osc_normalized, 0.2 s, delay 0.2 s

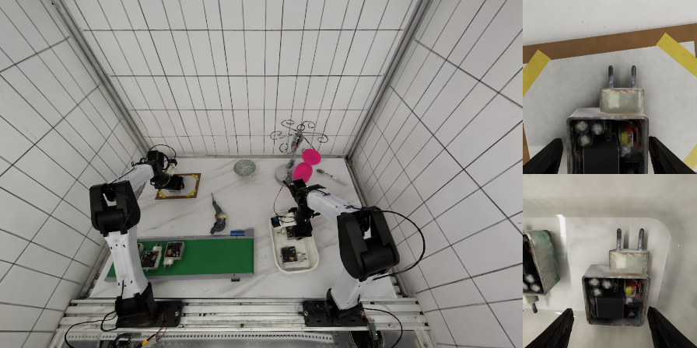R 282 -208 44, -5 9 -99, 99 10 -5, 73. L 522 373 24, 34 -4 -94, -10 -100 1, 76. Camera -54 -65 800, 65 0 -76, 0 -100 0

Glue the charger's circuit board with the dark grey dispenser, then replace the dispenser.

[-0.001, 0.001, -0.020, 0.000, 0.000, 0.000, -0.54, -0.002, 0.002, 0.002, -0.005, -0.005, 0.010, -0.54]
